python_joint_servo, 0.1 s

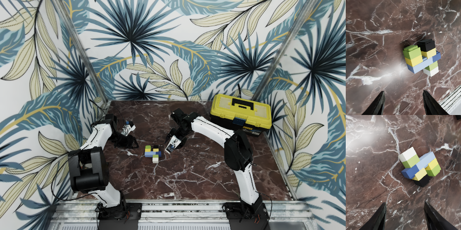R joints 40 125 106 -57 -28 -109, 309 67 94, -16 51 -84, 50 78 38, 55. L joints 10 94 67 -61 28 23, 300 274 98, 9 -46 -88, -26 -86 43, 54. Camera -111 60 885, 63 -1 -78, -1 -100 1
right.servo_j([0.705, 2.181, 1.847, -0.993, -0.496, -1.897])
right.gripper.move(0.055)
left.servo_j([0.166, 1.641, 1.169, -1.066, 0.493, 0.395])
left.gripper.move(0.054)

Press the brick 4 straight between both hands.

right.servo_j([0.661, 2.116, 1.838, -1.191, -0.455, -1.946])
right.gripper.move(0.065)
left.servo_j([0.239, 1.650, 1.253, -1.229, 0.429, 0.483])
left.gripper.move(0.065)
